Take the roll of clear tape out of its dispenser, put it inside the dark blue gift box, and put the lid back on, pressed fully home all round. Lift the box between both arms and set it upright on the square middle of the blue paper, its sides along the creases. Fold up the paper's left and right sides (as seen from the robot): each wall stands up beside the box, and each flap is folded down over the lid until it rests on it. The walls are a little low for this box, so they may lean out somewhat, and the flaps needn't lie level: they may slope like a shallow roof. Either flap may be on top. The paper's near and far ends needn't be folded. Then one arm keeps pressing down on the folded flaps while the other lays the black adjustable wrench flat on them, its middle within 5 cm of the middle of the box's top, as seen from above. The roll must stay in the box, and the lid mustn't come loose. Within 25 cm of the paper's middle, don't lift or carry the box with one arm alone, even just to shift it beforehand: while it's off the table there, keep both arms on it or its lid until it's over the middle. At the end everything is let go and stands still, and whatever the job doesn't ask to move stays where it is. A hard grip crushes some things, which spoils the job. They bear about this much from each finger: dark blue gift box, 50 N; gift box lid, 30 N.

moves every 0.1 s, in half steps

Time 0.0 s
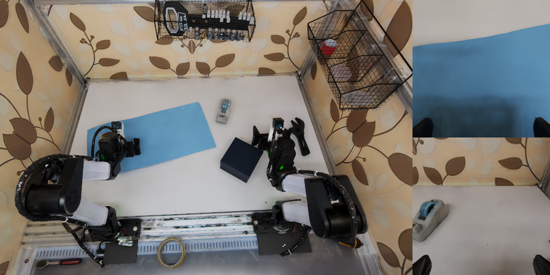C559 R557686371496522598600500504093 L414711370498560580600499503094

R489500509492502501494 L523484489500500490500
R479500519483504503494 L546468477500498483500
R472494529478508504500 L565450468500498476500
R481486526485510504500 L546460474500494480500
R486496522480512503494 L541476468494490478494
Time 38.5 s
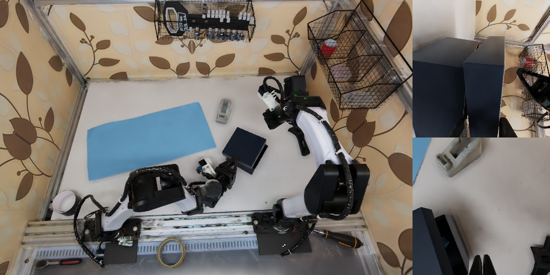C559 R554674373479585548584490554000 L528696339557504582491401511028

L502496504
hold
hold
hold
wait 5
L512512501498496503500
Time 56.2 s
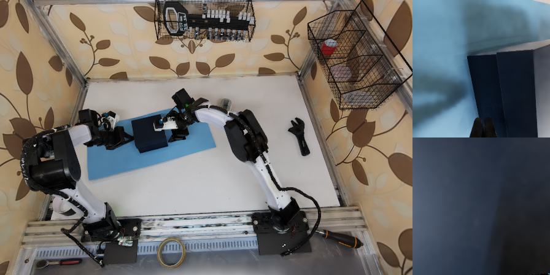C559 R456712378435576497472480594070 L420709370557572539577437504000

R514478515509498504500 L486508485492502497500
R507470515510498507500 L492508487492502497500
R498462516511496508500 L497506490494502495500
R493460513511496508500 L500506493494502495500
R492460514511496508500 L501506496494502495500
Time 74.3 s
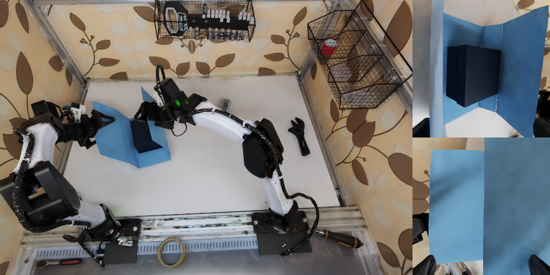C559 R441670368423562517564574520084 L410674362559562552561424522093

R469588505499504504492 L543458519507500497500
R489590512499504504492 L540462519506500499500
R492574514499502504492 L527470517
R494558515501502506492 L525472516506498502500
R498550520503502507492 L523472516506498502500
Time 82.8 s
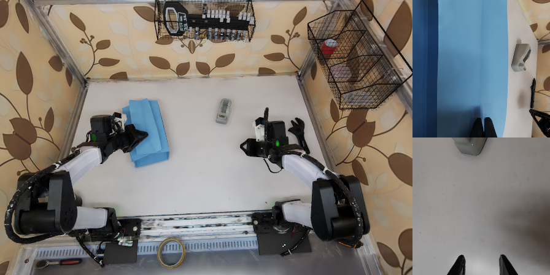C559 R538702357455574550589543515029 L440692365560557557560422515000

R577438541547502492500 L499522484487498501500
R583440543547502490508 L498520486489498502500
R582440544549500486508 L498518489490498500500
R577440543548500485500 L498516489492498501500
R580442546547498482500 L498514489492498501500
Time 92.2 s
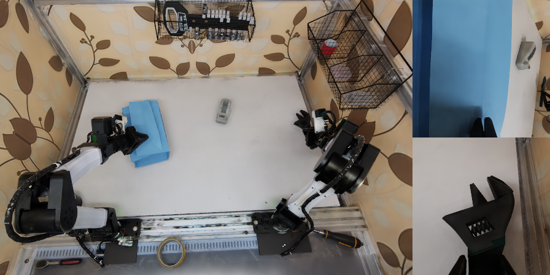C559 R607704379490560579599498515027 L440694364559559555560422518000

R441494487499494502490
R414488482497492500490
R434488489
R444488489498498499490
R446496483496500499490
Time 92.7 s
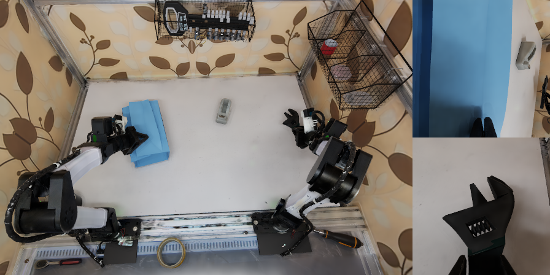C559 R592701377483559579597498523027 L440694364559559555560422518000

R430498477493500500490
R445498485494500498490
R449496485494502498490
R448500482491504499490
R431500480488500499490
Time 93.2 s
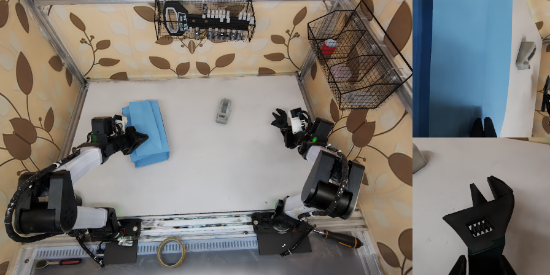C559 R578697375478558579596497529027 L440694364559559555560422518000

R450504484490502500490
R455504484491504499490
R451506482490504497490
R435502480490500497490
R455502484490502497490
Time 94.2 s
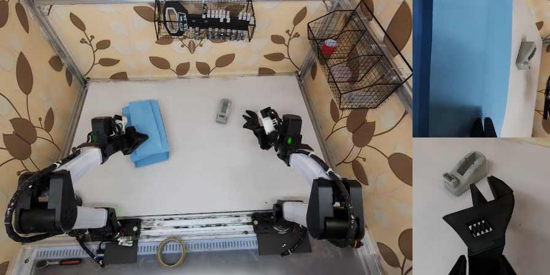C559 R549692370464560572589500545027 L440694364559559555560422519000

R459478505497504493490
R441466509500498493490
R459466512
R465464517504504495490
R459464515502504494490
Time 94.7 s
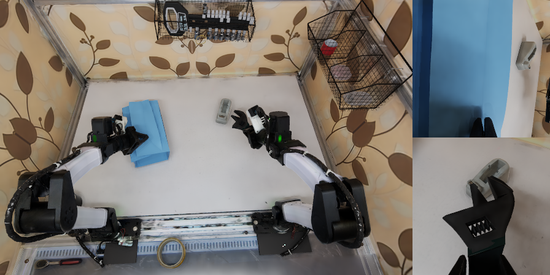C559 R537688369459561568586500551027 L440694364559559555560422519000

R439460515502498494490
R458466517
R462474519501502496490
R457482518497502493490
R438478517497498493490
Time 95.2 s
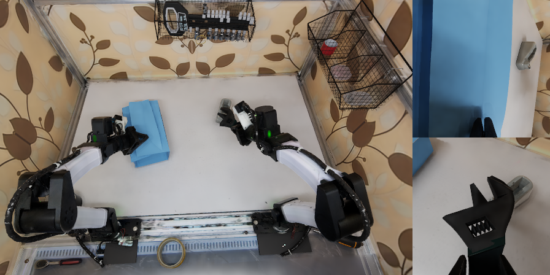C559 R523683369453561564580501560027 L440694364559559555560422519000

R427472519502496494490
R429470523504496495490
R435474525502498494490
R434478526502498494490
R431480524502498494490
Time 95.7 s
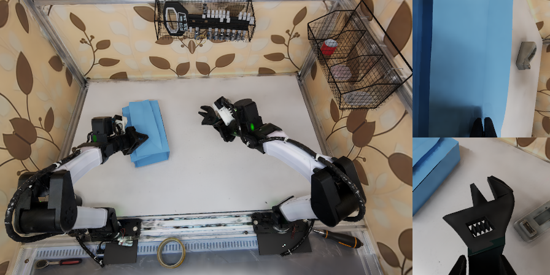C559 R507678369446561558573501568027 L440694364559559555560422519000

R435482525505498494490
R432484525505498494490
R430486528505498494490
R436488528504500495490
R433490528505498496490
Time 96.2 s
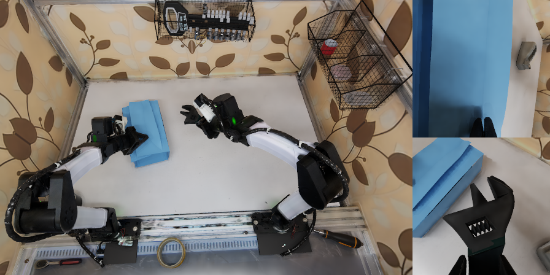C559 R490677370440562551565501576027 L440694364559559555560422519000

R430492528505498496490
R434494529505500496490
R430494528505498496490
R427494529505498496490
R432494530505498496490
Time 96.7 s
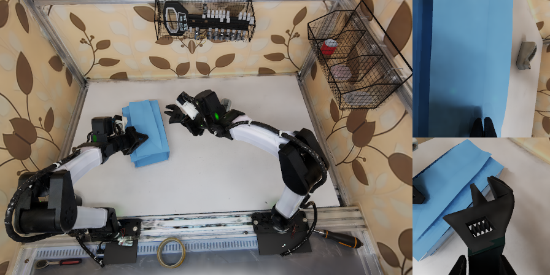C559 R474677373436562545558501581027 L440694364559559555560422519000

R428496527505496496490
R425500525505496496490
R431500524505496496490
R426500520505494496490
R429500520505492496490
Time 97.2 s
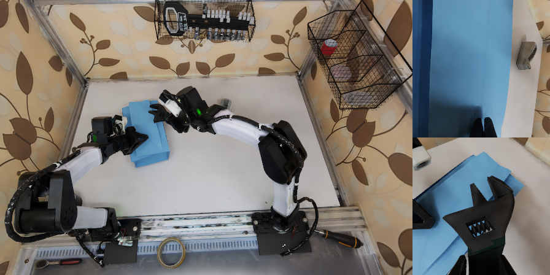C559 R459678375433562540553502585027 L440695364559559555560423519000

R432498520505492496490
R454498516505496496490
R462500512505496496490
R467500511506498495490
R462500515508498496490
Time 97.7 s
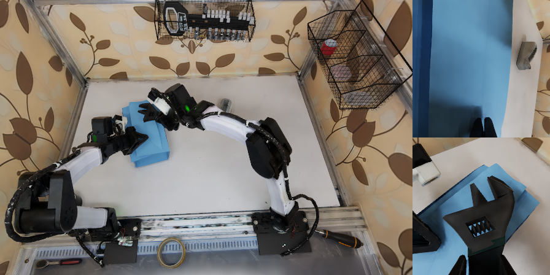C559 R451678377431562537548502587027 L440695364559559555560423519000

R466500513508498496490
R472500512505498496490
R476500512505498496490
R478498514507500497490
R477498511507500497490
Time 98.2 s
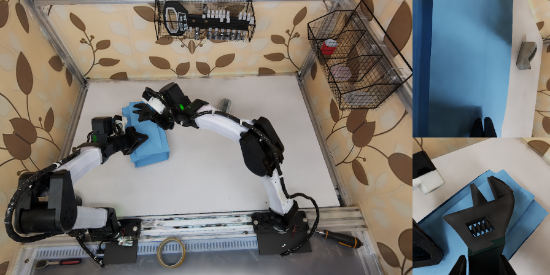C559 R446678377430562535546502589027 L440695364559559555560423519000

R476498510508498496490
R480498510508500496490
R487498511507500497490
R493498510505502496490
R495498511505502496490
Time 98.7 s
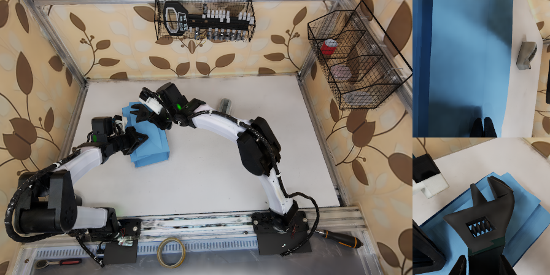C559 R443678377429562533544502590027 L440695364559559555560423519000

R495496511507504497490
R496498512507504497490
R497498510507504497490
R497498510507504497490
R500498507504504498490
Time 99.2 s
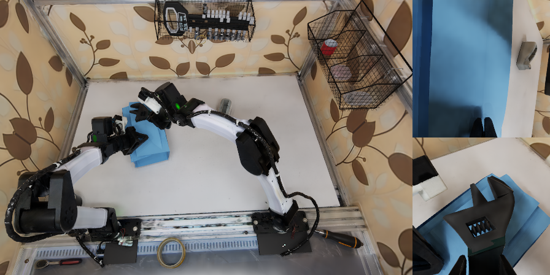C559 R443678378430562535545500590027 L440695364559559555560423519000

R501498506
R502498504
hold
hold
hold
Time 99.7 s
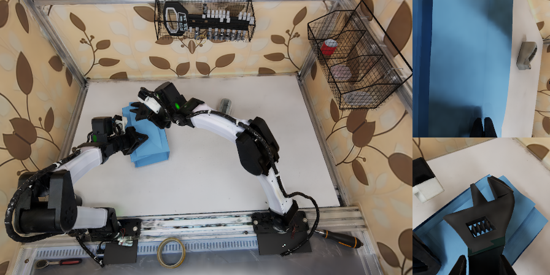C559 R443678379431562536546499589027 L440695364559559555560423519000

hold
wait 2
R478516499 L500500500
R457532498 L500504500
R454548502 L500506500
R462556502 L500508500
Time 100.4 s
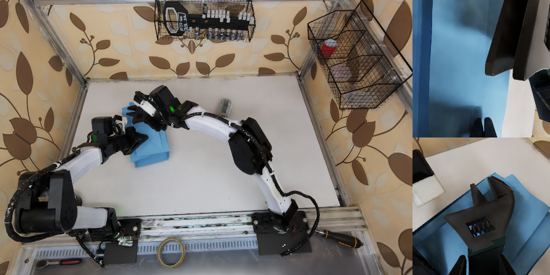C559 R438685378431564535544499590027 L440695364559560555560423519000

R477544508 L500512497
R485526517504504505490 L500512497
R491514516503504507490 L501510496
R495518511501504506490 L504508495
R500526507 L504508495
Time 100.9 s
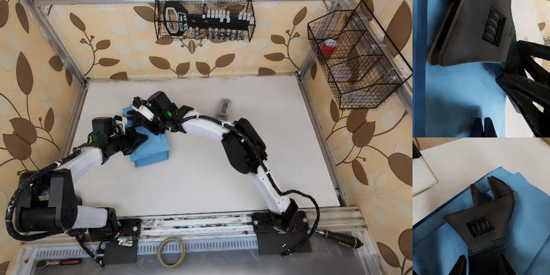C559 R435690379431564535544498590027 L440696364558560555561423519000

R503532502497504500490 L502506497
R506532502497504498514 L504506495
R507532500497504498510 L504506495
R508532499497502498506 L502506497
R514540495492502494500 L502504497
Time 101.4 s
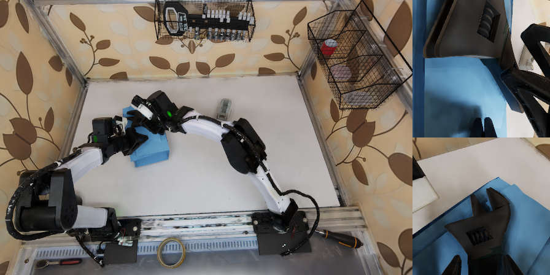C559 R434688380429560537544497590037 L440696364558560555561423520000

R517548493490502490500 L502504497
R519550491488502489500 L502502497
R519550491488502489500 L502502497
R519544491490502490509 L502502497
R515532493491502491509 L502502497
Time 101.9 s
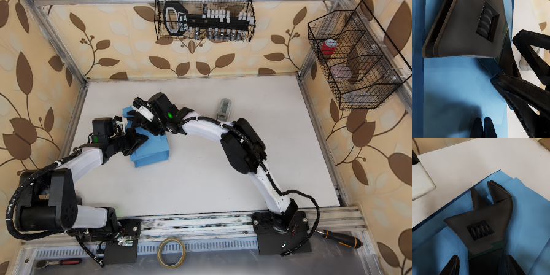C559 R435692379430562536544498590042 L440696364558560555561423520000

R512510494495502494508 L502500497
R511488495 L502500497
R520464492 L501486496
R529442487 L500474493
R553428484 L491446486
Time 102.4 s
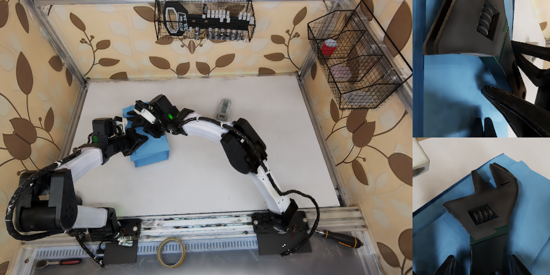C559 R438694377433566533545500590047 L440696363558561554561424521000

R572414483 L481420479
R563416491505500506500 L482420484506504499500
R562422493507498507500 L470406491514504498500
R563430489505496506500 L461392496524506498500
R555444483505494506500 L464388506530508497500
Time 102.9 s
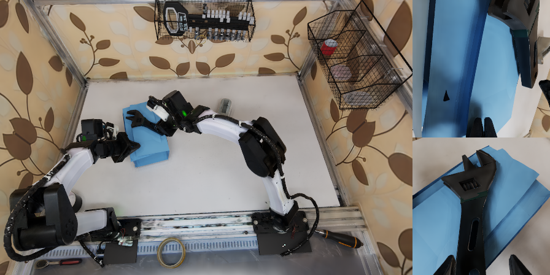C559 R452687375435567535548501588047 L432693353555569546561429535000

R555434485507494507500 L465376507534510497500
R552432486507492507500 L470372511538514495500
R552432486508492506500 L469372512540512497500
R535440489508492506500 L483386520541514498500
R529450487506492505500 L490392520543514499500
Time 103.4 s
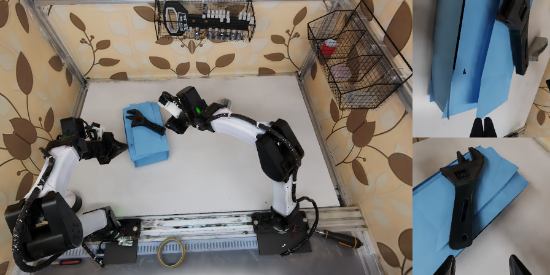C559 R461681374434566536548501588047 L425686348556570545560429537000

R527460483505492504500 L489396522543512499500
R530464482505492504500 L483394527544510500500
R529460487505494504500 L485394531544510500500
R523456489506494505500 L488398533546510501500
R518458488506494505500 L488404533543510502500
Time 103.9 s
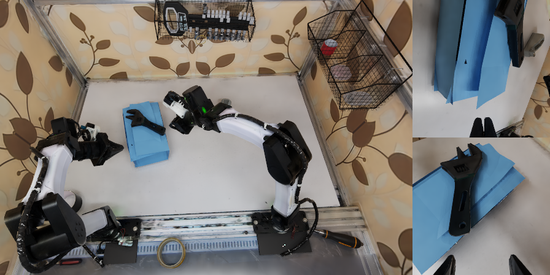C559 R466679373434566535547501588047 L422682345558569544559428536000

R519462487505494504500 L488406533543508502500
R521462488505494504500 L487406535545508503500
R518462488505494504500 L487408538545508503500
R513464489505494504500 L491412540545508503500
R507468490505494504500 L494416543545508503500
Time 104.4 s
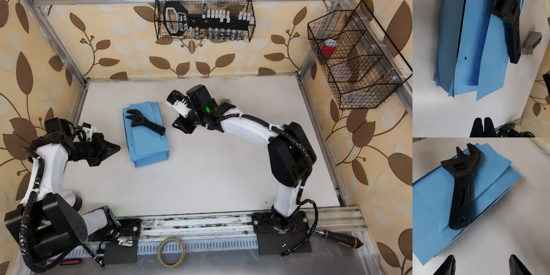C559 R469678372434566535548501588047 L421679343559568543559427535000

R505470489505494504500 L496420544545506503500
R504472491505494504500 L494422545542506503500
R504470491505494504500 L494422545544506504500
R505472494505494504500 L493422547544506504500
R502480497503496502500 L494430543539504504500
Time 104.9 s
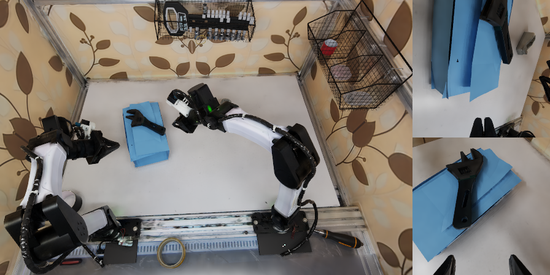C559 R470674371432564535546500589047 L421675345559565547559425530000

R501494498 L494446535532504503500
L497468525523502502500
L495484516513502502500
L495494511508500503500
L496498505
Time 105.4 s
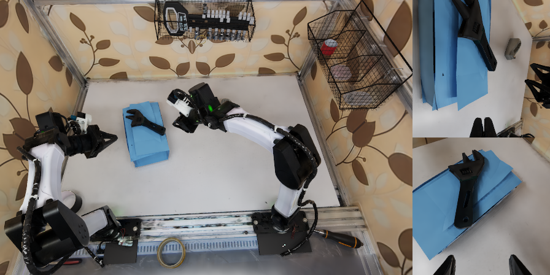C559 R470674371432564535545500589047 L421670349560560554560423520000

L498500503
hold
hold
hold
hold
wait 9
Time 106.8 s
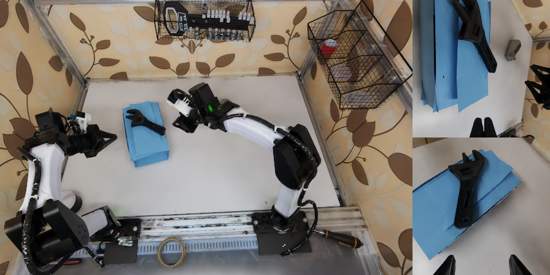C559 R470674371432564535545500589047 L420669349559560554560423520000

done
